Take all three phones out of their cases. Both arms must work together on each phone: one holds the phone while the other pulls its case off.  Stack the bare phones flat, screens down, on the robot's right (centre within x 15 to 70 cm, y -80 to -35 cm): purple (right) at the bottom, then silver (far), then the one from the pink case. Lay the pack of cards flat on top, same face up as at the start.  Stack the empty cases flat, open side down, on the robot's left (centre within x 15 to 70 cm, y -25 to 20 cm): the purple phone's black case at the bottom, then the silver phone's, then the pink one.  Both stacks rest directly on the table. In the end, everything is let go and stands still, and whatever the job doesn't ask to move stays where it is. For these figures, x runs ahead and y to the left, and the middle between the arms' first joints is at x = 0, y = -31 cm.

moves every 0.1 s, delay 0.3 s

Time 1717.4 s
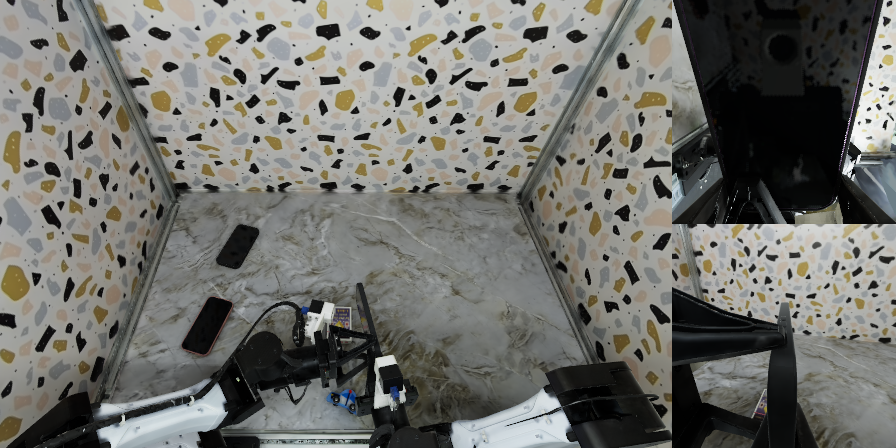C549 R517664317481497598598497519010 L518660316598498521497400503074

R503499501 L501498500505500501490
R503499501 L501499500504500501490
R503499501 L501499500504500501490
R502500501 L500499500504500501490
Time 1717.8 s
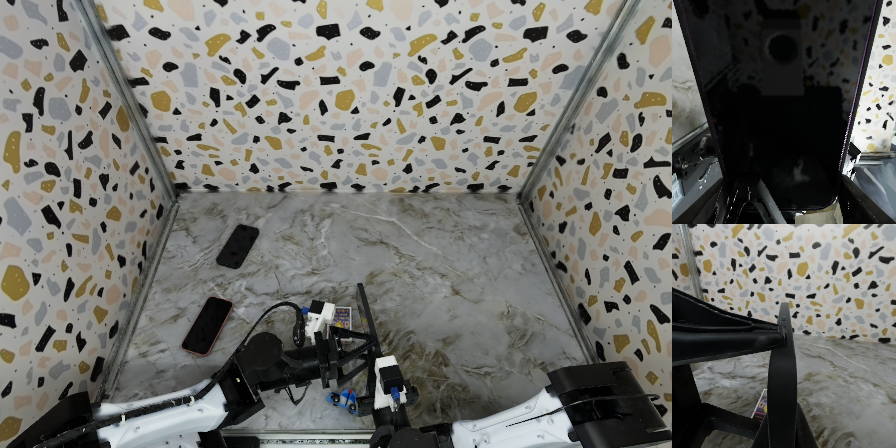C549 R517664317481497598598497519010 L518660316598498521497400503074

L500499500504500501490
L500500500503500501490
hold
hold
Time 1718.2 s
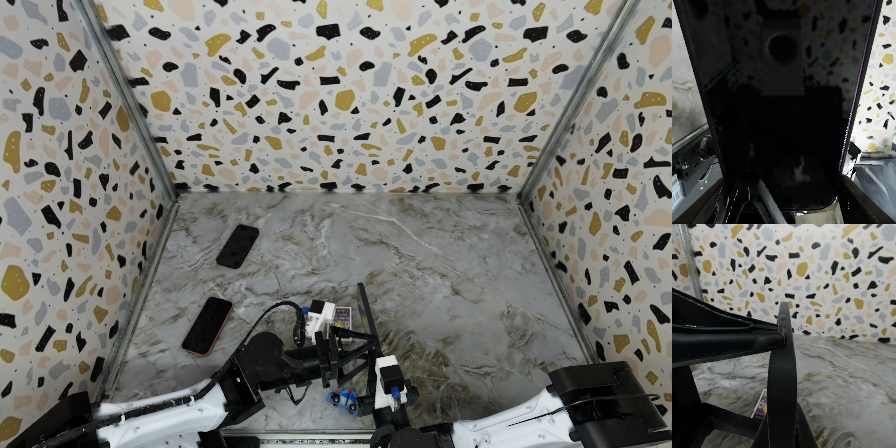C549 R518663317481497598598497519010 L518659316598498521498400501074

hold
hold
hold
R501500501500500499517
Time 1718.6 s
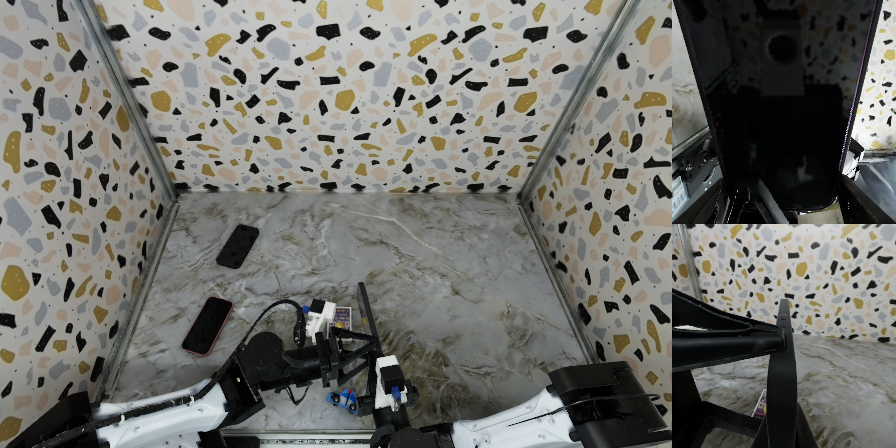C549 R518663317481497598598497519010 L518659315598498521498400499074

R501500501500500499517
R500500501500500500513
R499500499500500504500 L497479506500496491490
R499500499499499505500 L497464509503495486490
